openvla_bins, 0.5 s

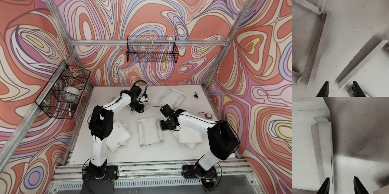R 135 228 873, -18 51 84, 98 -1 22, 35. L -41 105 936, 31 49 82, 77 38 -52, 35. Camera 871, 1 -64 -77

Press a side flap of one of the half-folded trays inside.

117 135 133 128 128 128 91 128 128 128 128 128 128 91
